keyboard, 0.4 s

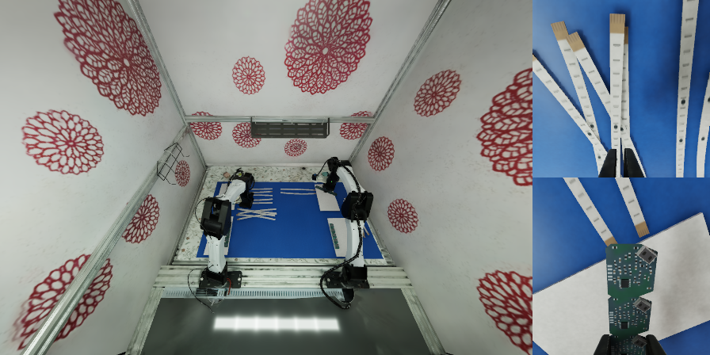R 397 806 586, -2 100 6, 47 -5 88, 23. L -106 820 465, 10 99 -2, 19 0 98, 6. Camera 881, 0 76 65, 100 0 0

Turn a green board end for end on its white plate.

R> a13 r1 s1 k1 e41 j1 x5 L> f1 w1 x1
